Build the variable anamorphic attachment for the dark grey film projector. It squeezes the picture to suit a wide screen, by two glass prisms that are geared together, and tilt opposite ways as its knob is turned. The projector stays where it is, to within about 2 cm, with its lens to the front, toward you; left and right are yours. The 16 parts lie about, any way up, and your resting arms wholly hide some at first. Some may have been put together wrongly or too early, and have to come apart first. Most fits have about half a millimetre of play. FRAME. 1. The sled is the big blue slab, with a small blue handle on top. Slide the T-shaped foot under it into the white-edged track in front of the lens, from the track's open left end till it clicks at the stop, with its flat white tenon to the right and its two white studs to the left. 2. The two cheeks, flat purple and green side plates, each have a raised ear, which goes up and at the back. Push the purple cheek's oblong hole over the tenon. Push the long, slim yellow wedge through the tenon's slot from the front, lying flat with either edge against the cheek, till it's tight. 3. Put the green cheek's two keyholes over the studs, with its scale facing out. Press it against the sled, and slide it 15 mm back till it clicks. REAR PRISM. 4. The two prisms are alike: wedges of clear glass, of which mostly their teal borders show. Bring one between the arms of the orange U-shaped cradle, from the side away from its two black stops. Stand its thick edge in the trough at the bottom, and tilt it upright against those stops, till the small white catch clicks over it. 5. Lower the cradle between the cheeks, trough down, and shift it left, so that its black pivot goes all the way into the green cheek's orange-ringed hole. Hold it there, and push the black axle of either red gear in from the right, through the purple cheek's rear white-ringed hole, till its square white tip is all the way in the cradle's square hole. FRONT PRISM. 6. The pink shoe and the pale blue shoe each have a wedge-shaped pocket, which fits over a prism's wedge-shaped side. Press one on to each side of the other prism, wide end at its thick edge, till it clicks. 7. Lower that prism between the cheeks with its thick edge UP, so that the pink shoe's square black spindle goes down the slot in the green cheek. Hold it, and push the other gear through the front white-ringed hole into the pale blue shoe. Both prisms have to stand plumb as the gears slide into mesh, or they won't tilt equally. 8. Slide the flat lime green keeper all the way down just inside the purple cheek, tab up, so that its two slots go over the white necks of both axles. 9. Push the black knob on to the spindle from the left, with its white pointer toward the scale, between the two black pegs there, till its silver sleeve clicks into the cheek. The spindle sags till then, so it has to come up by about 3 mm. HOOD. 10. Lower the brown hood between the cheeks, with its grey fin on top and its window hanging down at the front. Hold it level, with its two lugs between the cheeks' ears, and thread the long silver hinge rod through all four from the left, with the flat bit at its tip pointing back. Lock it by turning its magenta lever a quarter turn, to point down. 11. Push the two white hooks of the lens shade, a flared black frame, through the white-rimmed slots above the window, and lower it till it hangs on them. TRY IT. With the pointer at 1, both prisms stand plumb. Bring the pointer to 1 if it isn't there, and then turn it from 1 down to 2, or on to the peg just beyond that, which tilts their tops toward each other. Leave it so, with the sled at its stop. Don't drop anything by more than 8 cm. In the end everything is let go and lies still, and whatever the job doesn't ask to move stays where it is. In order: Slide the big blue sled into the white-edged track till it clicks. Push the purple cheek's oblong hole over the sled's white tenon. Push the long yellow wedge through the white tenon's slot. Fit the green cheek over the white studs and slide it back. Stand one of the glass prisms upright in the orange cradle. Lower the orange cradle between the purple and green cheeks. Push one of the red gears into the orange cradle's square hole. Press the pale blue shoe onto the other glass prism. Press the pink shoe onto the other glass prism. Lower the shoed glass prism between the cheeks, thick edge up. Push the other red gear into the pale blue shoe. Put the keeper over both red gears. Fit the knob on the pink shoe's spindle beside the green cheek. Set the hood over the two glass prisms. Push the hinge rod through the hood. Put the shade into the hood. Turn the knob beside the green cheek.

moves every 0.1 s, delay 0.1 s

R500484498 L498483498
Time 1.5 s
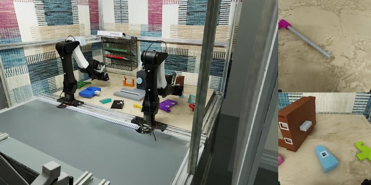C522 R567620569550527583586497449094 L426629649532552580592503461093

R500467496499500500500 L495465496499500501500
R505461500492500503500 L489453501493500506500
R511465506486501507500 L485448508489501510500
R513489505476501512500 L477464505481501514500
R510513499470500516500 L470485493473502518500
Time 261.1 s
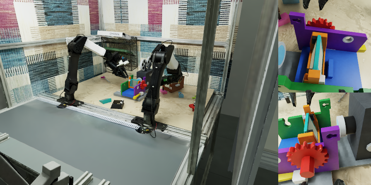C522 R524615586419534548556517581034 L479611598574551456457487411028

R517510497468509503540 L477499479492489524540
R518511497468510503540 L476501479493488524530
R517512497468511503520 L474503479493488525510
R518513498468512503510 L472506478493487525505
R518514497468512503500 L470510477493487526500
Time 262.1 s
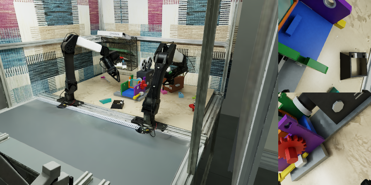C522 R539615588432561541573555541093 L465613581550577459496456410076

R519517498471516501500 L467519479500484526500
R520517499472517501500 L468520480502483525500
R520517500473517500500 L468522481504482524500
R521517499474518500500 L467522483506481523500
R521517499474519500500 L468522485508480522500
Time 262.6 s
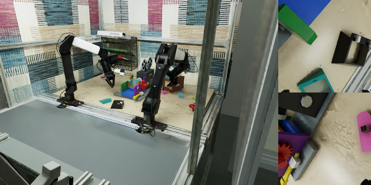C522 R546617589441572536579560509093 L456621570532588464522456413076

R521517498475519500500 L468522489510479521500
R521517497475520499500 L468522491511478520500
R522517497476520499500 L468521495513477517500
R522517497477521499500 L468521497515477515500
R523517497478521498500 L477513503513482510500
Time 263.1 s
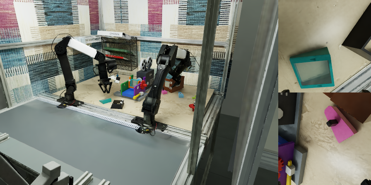C522 R554618590451582531579556477093 L445630562515596476549472417076

R523517496478521498500 L487506507510487506500
R523517496478522497500 L495501510508492502500
R523517496479522497500 L496501509506495501500
R522518495479523497500 L496500507505497501500
R523518495480523497500 L495500506505498500500
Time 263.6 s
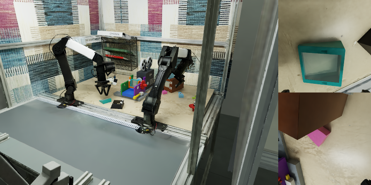C522 R562619590462589525571546447093 L442632562511598483560480422076

R523519495481523496500 L496500505504499500500
R524519495481523496500 L496500503
R523520496482524495500 L498501502
R524520496482524495500 L498501500
R522522496483524494500
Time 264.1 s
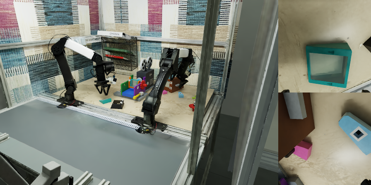C522 R571621591474595519555531422093 L441632564511599487561483423076

R522522497483524494500
R521523496484524493500
R522523496484524493500
R516521495487517495500
R516520496488516495500
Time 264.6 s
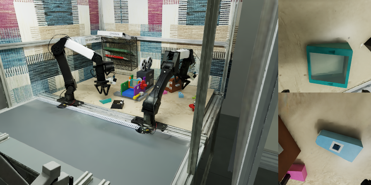C522 R578624591485598513531517407093 L441632563511599487561483422076

R514520494489515495500
R514520495489515494500
R511519495490511496500
R510518496491510496500
R510518496491509496500
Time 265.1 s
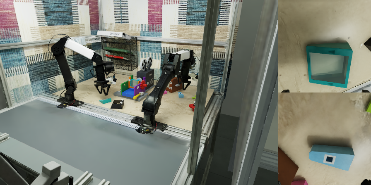C522 R583626591492599509515510402093 L441632563511599487561483422076

R510519495491510495500
R511519496491511495500
R508519496492509496500
R506518497493506497500
R503516496493503498500
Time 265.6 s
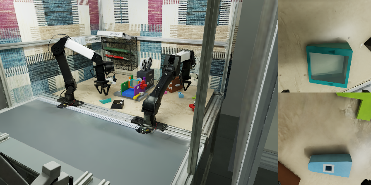C522 R586628591497600506504506400093 L441632563511599487561483422076

R502516496493501498500
R502516497494500498500
R502516497494499499500
R501514497495499499500
R500509498496499499500
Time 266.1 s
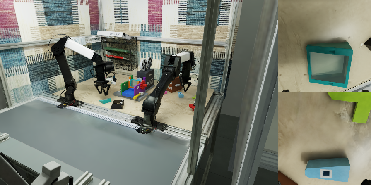C522 R587630590498600503501503400093 L441632563511599487561483422076

R499502499
hold
hold
hold
hold
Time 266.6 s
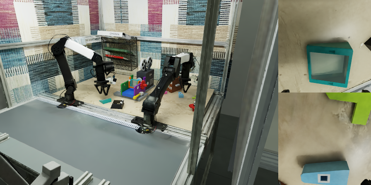C522 R587632590499600500502500400093 L440632563511599487561483422076

hold
hold
hold
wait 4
R493507499 L503511498
R487513499501501501500 L506520496
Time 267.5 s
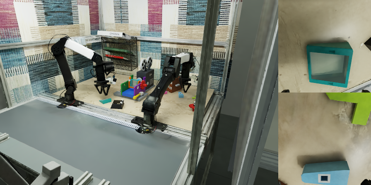C522 R587632590499600500502500400093 L440632563511599487561483422076

R484515499 L508525496
R488500508506501497500 L511525497500500500500
R496484515510501494500 L512517500
R499485514510501495500 L512512500
R500490510508501496500 L509510501500498497500
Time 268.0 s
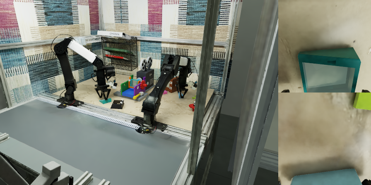C522 R581642587496600494502494400093 L441639561508599487559484421076

R500493506506501497500 L507510500
R500493506506501497500 L505511500
R500493506505500498500 L506509500
R500496506505500498500 L505507500
R500499505504500498500 L504506500
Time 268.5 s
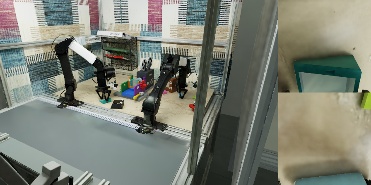C522 R581643588498600497501497400093 L442642561510599487559483421076

R499499504504500499500 L504505501
R499498503503500499500 L503505501
R498498503 L503504501
R498498502 L502503501
R498498502 L502502500
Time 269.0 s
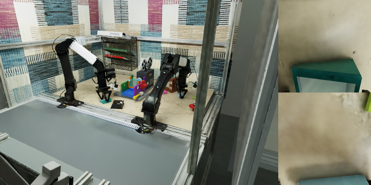C522 R581644589498600498501498400093 L443642561510599487559483421076

R498498502 L501501500500499500469
R498498502 L500501500500500501469
R498497502 L500500500500500501484
R498497502 L500500500500500501487
R498497502 L500500500500500500487
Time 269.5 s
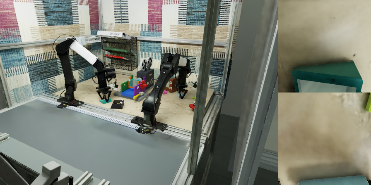C522 R581644589499600499501499400093 L443643562511599487560483422060

R498497501 L500500500500500500487
R498497500501500500463
R499497500500500500463
R500497500500500500480
R501497499500500500487
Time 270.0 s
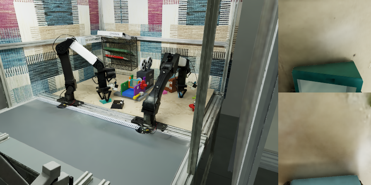C522 R581644590499600500501500400070 L443643562511599487560483422060

R501497499500500500487
R501497499500500500487
R501498499
R501498499
R501498499
R501498499
R501498499
R501498500
R501498500
R501498500
R501498501
R501498502
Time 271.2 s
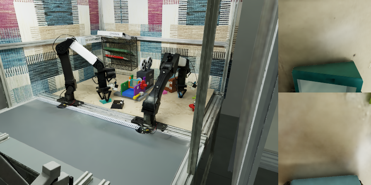C522 R580644589498600500501500400070 L443643562511599487560483422060

R501498502
R502498502
R501499501
hold
R502481501 L502483502501502500490
R503462501502500500490 L504465503502503499490
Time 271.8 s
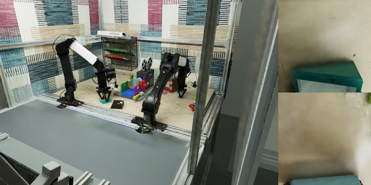C522 R580643589499600500501500400070 L443643562511599487560483422060

R502443502507499502490 L511454509507507494490
R497437499510498505490 L517450515511512489490
R492443493510497507490 L515456517514514488490
R491448493511496507490 L512463517514513490490
R489454495511495506490 L511467516514513491490
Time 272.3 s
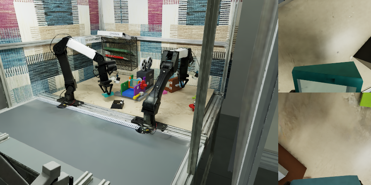C522 R582621592498599513502513401070 L448630565516599494553487416060

R485458499512493506490 L512467516514512490490
R482459502513493506490 L515464517514512489490
R479459504514493506490 L516463517515512488490
R473462509513493507490 L517462518515512488490
R467466512513493508490 L515462517515512488490
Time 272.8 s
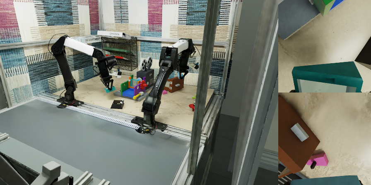C522 R577604591491596528507528404070 L451623570522597505541496409060

R463470515512492508490 L515461517516511488490
R469481512509493507490 L513466514513509489490
R464486514507494508490 L513464515513508489490
R462488515507494509490 L513462516514508489490
R456489516507494511490 L514457517516509488490
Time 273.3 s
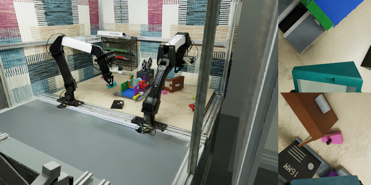C522 R566593594482591538511540409070 L454616574529595515530506405060

R452491516506494512490 L514453518517509487490
R451492517506495512490 L513451519518509487490
R453493518506495512490 L512451519519509487490
R453495517505496513490 L511450518519509488490
R453495516504496513490 L510448518519508488490
